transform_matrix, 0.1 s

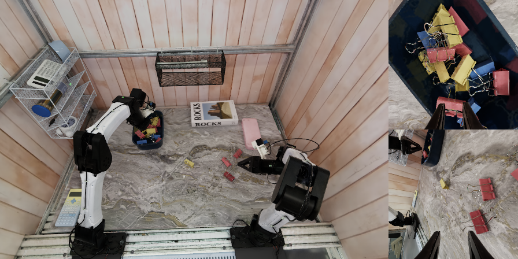R 260 -283 114, 37 80 -47, 24 -57 -78, 34. L 509 183 106, 31 0 -95, -55 -82 -18, 20. Camera -142 -72 857, 64 -1 -77, -4 -100 -2
right matrix: 0.897 0.239 0.371 0.260 -0.178 -0.574 0.799 -0.283 0.404 -0.783 -0.473 0.114; gripper: 0.034
left matrix: 0.778 -0.547 0.310 0.509 -0.575 -0.818 0.000 0.183 0.253 -0.178 -0.951 0.106; gripper: 0.020

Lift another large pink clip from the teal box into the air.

right matrix: 0.913 0.217 0.346 0.253 -0.175 -0.557 0.812 -0.280 0.369 -0.802 -0.470 0.136
left matrix: 0.776 -0.547 0.314 0.501 -0.575 -0.818 -0.004 0.185 0.259 -0.177 -0.949 0.145; gripper: 0.008
